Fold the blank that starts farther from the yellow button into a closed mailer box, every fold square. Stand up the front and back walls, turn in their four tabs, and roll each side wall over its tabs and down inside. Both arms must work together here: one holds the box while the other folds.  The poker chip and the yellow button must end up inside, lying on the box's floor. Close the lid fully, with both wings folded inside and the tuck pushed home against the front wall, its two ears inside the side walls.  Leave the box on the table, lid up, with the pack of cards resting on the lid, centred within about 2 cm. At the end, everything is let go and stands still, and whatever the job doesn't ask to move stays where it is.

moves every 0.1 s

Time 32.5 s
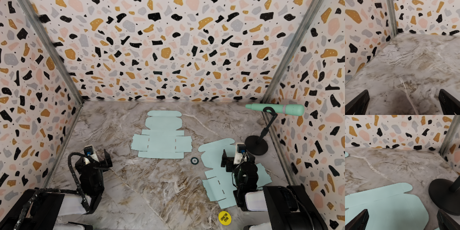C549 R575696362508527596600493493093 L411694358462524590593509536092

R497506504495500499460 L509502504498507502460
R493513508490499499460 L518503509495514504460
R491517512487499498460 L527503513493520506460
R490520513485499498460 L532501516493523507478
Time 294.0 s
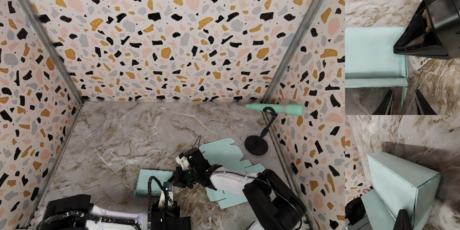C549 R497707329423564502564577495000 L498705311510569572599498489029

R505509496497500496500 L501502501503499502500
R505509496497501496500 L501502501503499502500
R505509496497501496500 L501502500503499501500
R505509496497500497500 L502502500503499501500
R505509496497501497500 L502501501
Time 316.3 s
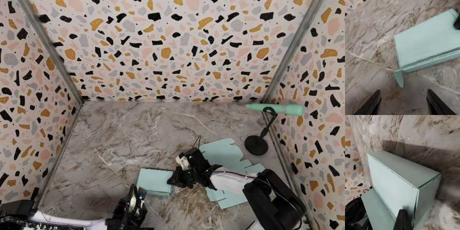C549 R497707329423564503564577496000 L464697309501562579590534473060

R505509495496500496500 L497500492494483475500
R505509496497500497500 L496501492494483476500
R505509495497500497500 L496502493495487483500
R505509495497500497500 L496504494496492490500
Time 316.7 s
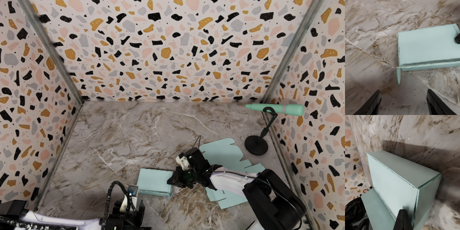C549 R497707329423564503564577496000 L464696308504564577598513485060

R505509495497500496500 L497504495497495496500
R505509495496500496500 L497504495497497498500
R505509495496500496500 L498503496497498499500
R505509496497500497500 L499503496497499499500
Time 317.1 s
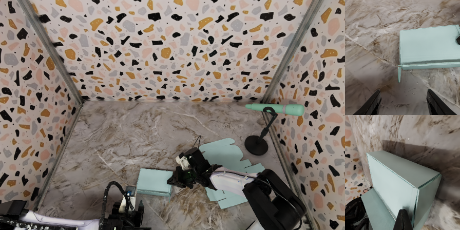C549 R497707329423564503564577496000 L463696307503565576599510487060

R505509496497500497500 L499502497
R505509496497500497500 L500501498
R505509495497500496500 L500500499
R505509495496500496500
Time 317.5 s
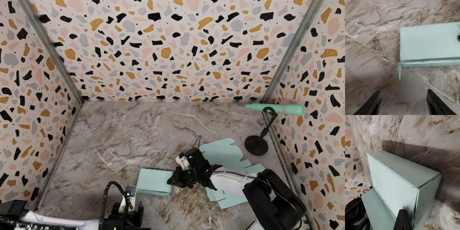C549 R497707329423564503564577496000 L463697306503566575599510488060

R505509495497500496500 L498499498499496494500
R505509496497500497500 L496499497499491487500
R505509496497500497500 L497499498499492488500
R505508496497500497500 L497501499499494493500
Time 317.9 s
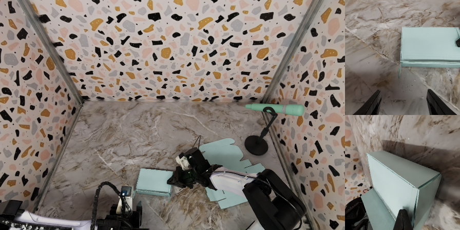C549 R497707329423564503564577496000 L462696306505567574600500493060

R505509495497500496500 L497502500499497498500
R505509495496500496500 L498502500
R505509495497500496500 L498502501
R505509496497500497500 L498501501
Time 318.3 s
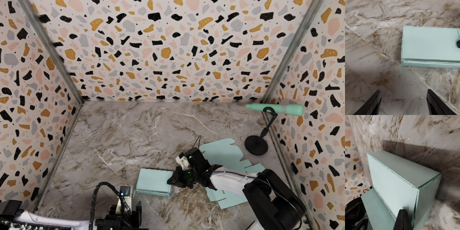C549 R497707329423564503564577496000 L462696305505568574600498495060

R505509496497500497500 L499501501
R505509496497500497500
R505509495497500496500 L504504503501502499474
R505509495496500496500 L508506507501503498474
R505509495496500496500 L508509512501502497485
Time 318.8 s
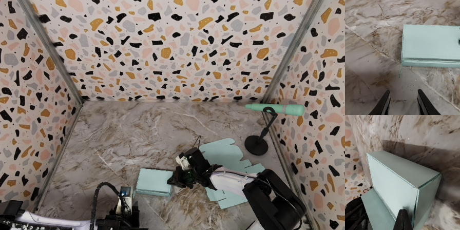C549 R497707329423564503564577496000 L462698306505567574600499494035

R505509496497500497500 L509509516501501496500
R505509496497500497500 L509510517501502496500
R505508496497500497500 L510510517501502496500
R505509495497500496500 L511505513501503496500
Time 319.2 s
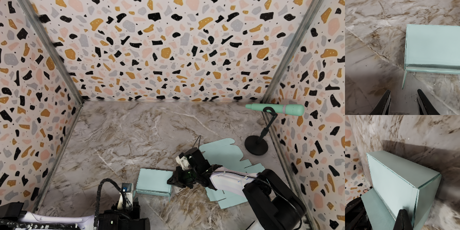C549 R497707329423564503564577496000 L461703310503568574600500496034

R505509495496500496500 L512503512501503495500
R505509495497500496500 L512503511501502496500
R505509496497500497500 L510504512501502496500
R505509496497500497500 L510502510501502496500
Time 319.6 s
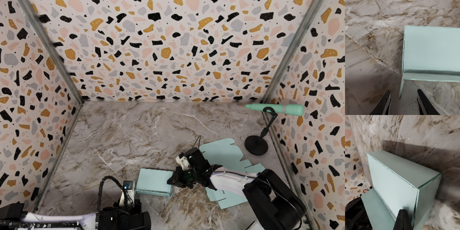C549 R497707329423564503564577496000 L462705314505567574600498495034

R505509496497500497500 L506503508501501498500
R505509495497500496500 L503502506
R505509495496500496500 L500502506501499499500
R505509495496500496500 L499503506500498500500
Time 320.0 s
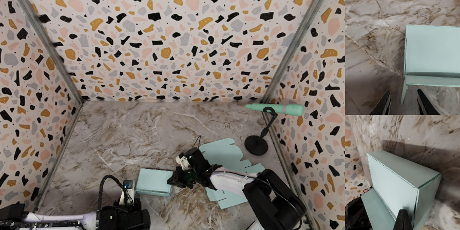C549 R497707329423564503564577496000 L461706315505568574600498495034

R505508496497500497500 L502500505
R505509496497500497500 L504500504
R505509496497500497500 L505498503
R505509495497500497500 L505498503
R505509495497500496500 L505498503
R505509495496500496500 L505498504
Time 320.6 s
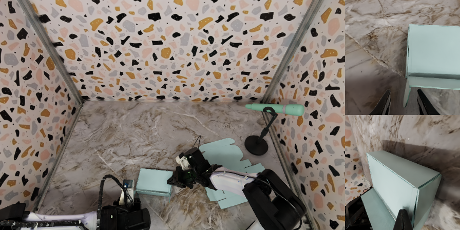C549 R497707329423564503564577496000 L461707315503568573600499496034

R505509495496500496500 L505498503
R505509496497500497500 L504498503
R505509496497500497500 L504498501
R505509496497500497500 L503498501
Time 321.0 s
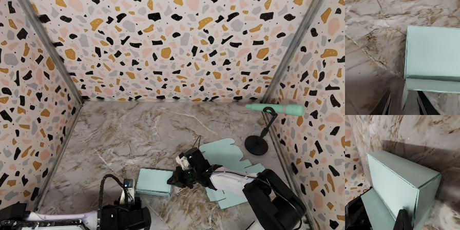C549 R497707329423564503564577496000 L461707316504568574600498496034

R505509495497500496500 L502498501
R505509495496500496500 L501498500
R505509495496500496500 L501498500
R505509496497500497500
R505509496497500497500
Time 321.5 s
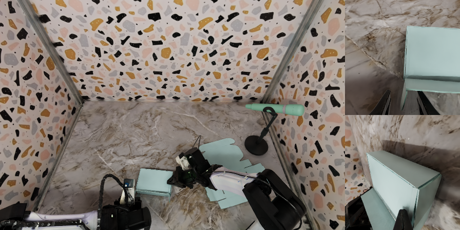C549 R497707329423564503564577496000 L462707316504567574600498496034

R505509496497500497500
R505509495497500496500
R505509495497500496500
R505509495497500496500 L499500500500500500466
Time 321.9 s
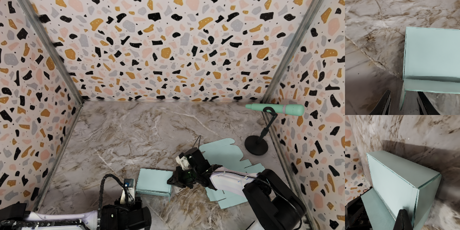C549 R497707329423564503564577496000 L462706316505567574600497496024

R505509496497500497500 L499500500500500500466
R505509496497500497500 L499500500500500500487
R505509496497500496500
R505509495497500496500
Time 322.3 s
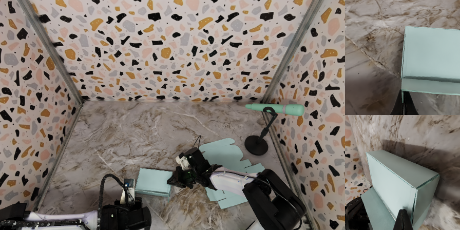C549 R497707329423564503563577496000 L462706316505568573600498496000

R505509496497501496500
R505508496497501497500
R505509496497501497500
R505509496497501496500
R505509495497501496500
R505509495496501496500
R505509495497501496500
R505509495497501496500
R505509496497501496500
R505509495496501496500
R505509495496501496500
R505509496497501496500 L500500500501500500530
R505509496497501496500 L500500500501500500530
R505509496497501496500 L499501500501500500520
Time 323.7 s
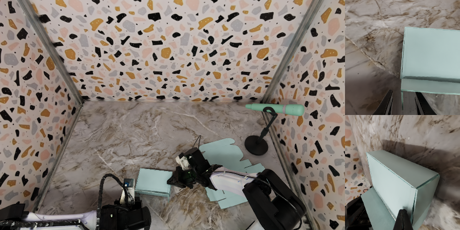C549 R497707329423564503563577496000 L462706316505568573600497496029

R505509496497501496500
R505509496497501496500
R505509496497501496500
R505509496497501496500
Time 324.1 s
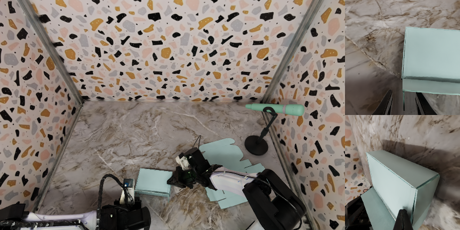C549 R497707329423564502563577496000 L462706316505567574600497496029

R505509496497501496500
R505509496497501496500
R505509496497501496500
R505509496497501496500
R505509496497501496500
R505509496497501496500
R505509496497501496500
R505509496497501496500 L494498495499498502500
R505509496497501496500 L487495490499496504500
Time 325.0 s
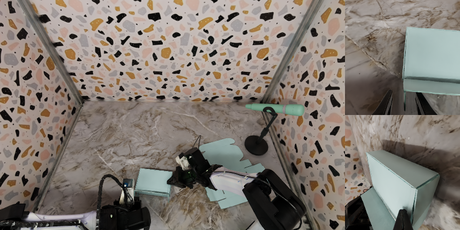C549 R497707329423564502563577496000 L461707316504567574600498497029

R505509496497501496500 L488488484499496504500
R505509496497501496500 L492479481500497502500
R505509496497501496500 L505474482500498499500
R505509496497501496500 L512475483501499497500
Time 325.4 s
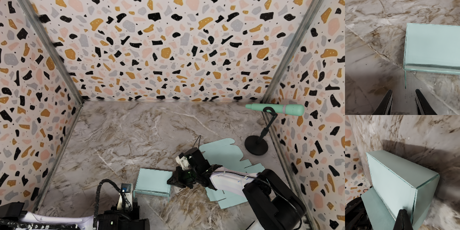C549 R497707329423564502563577496000 L462702309504568574600498496029

R505509496497501496500 L523481488500500498500
R505509496497501496500 L530488491500501500500
R505509496497501496500 L533492495500502501500
R505509496497501496500 L537494496501503501500
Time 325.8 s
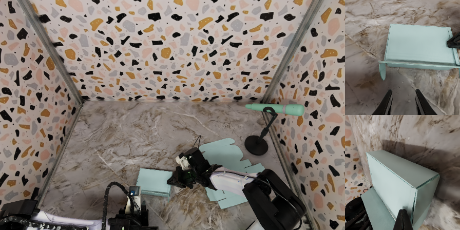C549 R497707329423564502563577496000 L471699306506568573600497494029

R505509496497501496500 L541494496501503501500
R505509496497501496500 L541494497501503501500
R505509496497501496500 L540495497500503501500
R505509496497501496500 L535495498
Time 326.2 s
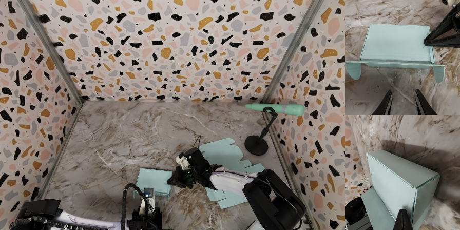C549 R497707329423564502563577496000 L482699305507567574600498492029

R505509496497501496500 L530496498500503502500
R505509496497501496500 L525496498500503502500
R505509496497501496500 L520496498500503502500
R505509496497501496500 L515496498500503502500
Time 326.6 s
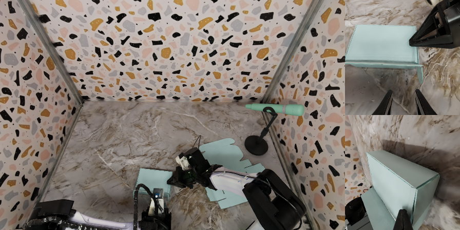C549 R497707329423564502563577496000 L491699304508567573600498491029

R505509496497501496500 L513497498500503502500
R505509496497501496500 L512497498500502502500
R505509496497501496500 L513497498
R505509496497501496500 L513497498
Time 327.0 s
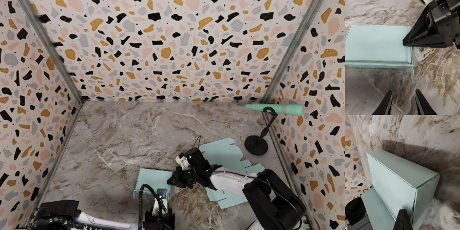C549 R497707329423564502563577496000 L494699304509567573600498490029

R505509496497501496500 L512497498
R505509496497501496500 L509497498
R505509496497501496500 L506497498
R505509496497501496500 L503497499
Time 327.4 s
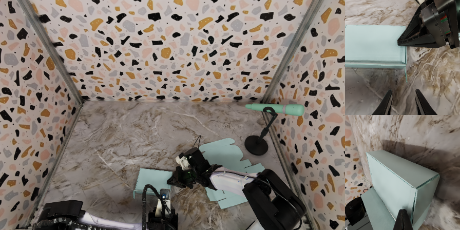C549 R497707329423564502563577496000 L496699304509567573599497490029

R505509496497501496500 L502498499
R505509496497501496500 L502498499
R505509496497501496500 L501498499
R505509496497501496500
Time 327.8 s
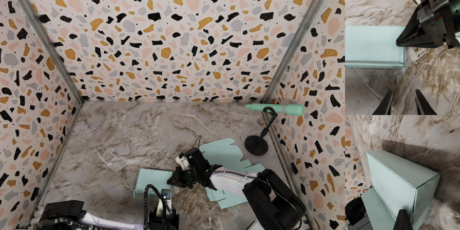C549 R497707329423564502563577496000 L497698303509567573599498490029

R505509496497501496500
R505509496497501496500
R505509496497501496500
R505509496497501496500
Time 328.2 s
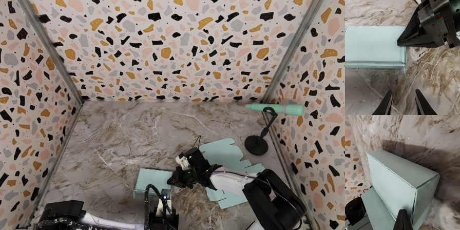C549 R497707329423564502563577496000 L496698303508567573599500489029

R505509496497501496500
R505509496497501496500 L505503503500502498500
R505509496497501496500 L508506507500503497500
R505509496497501496500 L508511512500503497500
R505509496497501496500 L504516515
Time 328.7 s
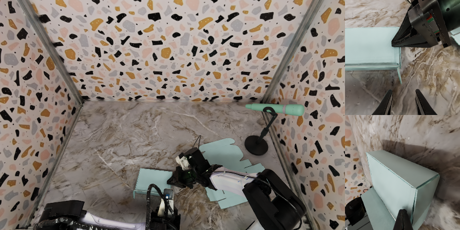C549 R497707329423564502563577496000 L499699304511567573599499486029

R505509496497501496500 L500515514
R505509496497501496500 L500514512
R505509496497501496500 L501513510
R505509496497501496500 L500513511
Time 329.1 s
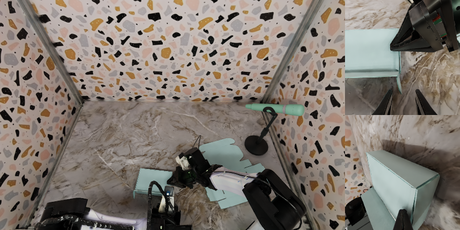C549 R497707329423564502563577496000 L499702308512566574599499485029

R505509496497501496500 L499514510
R505509496497501496500 L496513508499499499500
R505509496497501496500 L494512506499499500500
R505509496497501496500 L492512506
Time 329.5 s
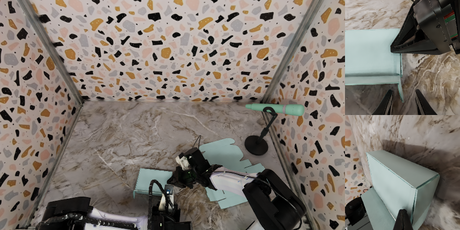C549 R497707329423564502563577496000 L499704310512566574599500485029

R505509496497501496500 L493510506498498500500
R505509496497501496500 L494508505
R505509496497501496500 L496506503
R505509496497501496500 L497506502
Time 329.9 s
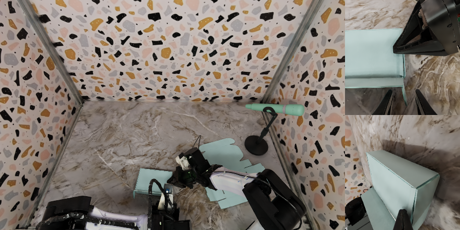C549 R497707329423564502563577496000 L498705311510566574599501486029

R505509496497501496500 L497506502
R505509496497501496500 L497506502
R505509496497501496500 L497506501
R505509496497501496500 L498505500
R505509496497501496500 L500503499
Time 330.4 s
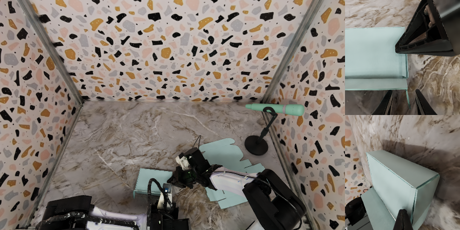C549 R497707329423564502563577496000 L497706311510567574599500487029

R505509496497501496500
R505509496497501496500
R505509496497501496500
R505509496497501496500 L499500500500500500470
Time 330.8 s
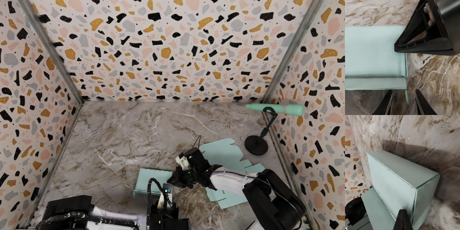C549 R497707329423564502563577496000 L497706311510567573599500486029

R505509496497501496500 L499500500501500500470
R505509496497501496500 L500499500501500500489
R505509496497501496500 L500499500
R505509496497501496500
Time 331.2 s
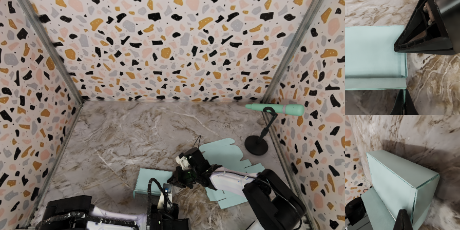C549 R497707329423564503563577496000 L497706311510567573599500486000

R505509496497501496500
R505509496497501496500
R505509496497501496500
R505509496497501496500
R505509496497501496500
R505509496497501496500
R505509496497501496500
R505509496497501496500
R505509496497501496500
R505509496497501496500
R505509496497501496500
R505509496497501496500 L499500501500499500530
R505509496497501496500 L499499501500499500530
R505509496497501496500 L499500500500500501520
R505509496497501496500
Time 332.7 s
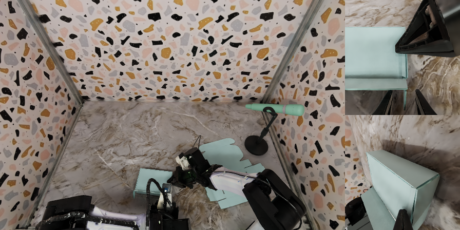C549 R497707329423564503563577496000 L497706311510567574599499488029

R505509496497501496500
R505509496497501496500
R505509496497501496500
R505509496497501496500
R505509496497501496500
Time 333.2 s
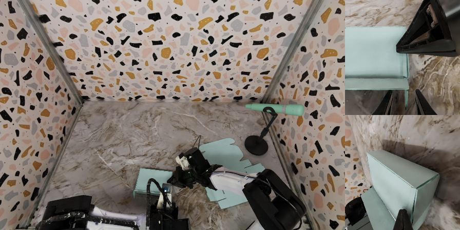C549 R497707329423564503563577496000 L496706311510567574599500488029

R505509496497501496500
R505509496497501496500
R505509496497501496500
R505509496497501496500
R505509496497501496500
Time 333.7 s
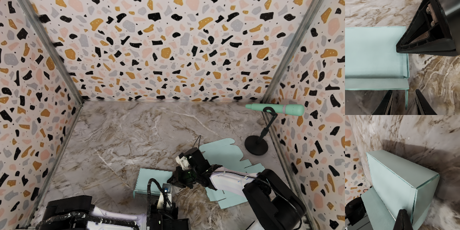C549 R497707329423564503563577496000 L496706311509567574599500487029

R505509496497501496500
R505509496497501496500
R505509496497501496500
R505509496497501496500
R505509496497501496500
R505509496497501496500
R505509496497501496500 L497496495499499501494
R505509496497501496500 L492493490499498502494
R505509496497501496500 L492486484
R505509496497501496500 L493480479
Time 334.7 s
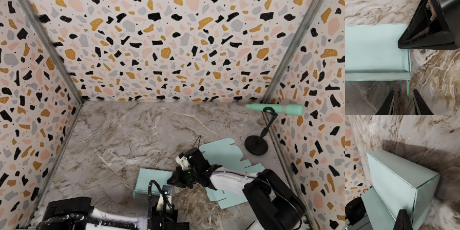C549 R497707329423564503563577496000 L495706309508568573599503487024

R505509496497501496500 L495475480494500499500
R505509496497501496500 L494473484488502498500
R505509496497501496500 L488469493482502496500
R505509496497501496500 L483468500478503496500
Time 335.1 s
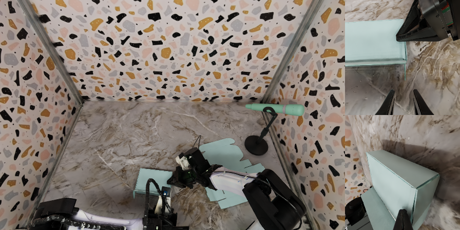C549 R497707329423564503563577496000 L495698304510575565599500484024

R505509496497501496500 L482473512476504494500
R505509496497501496500 L486480518475507493500
R505509496497501496500 L485492523476507493500
R505509496497501496500 L484499524477508492500
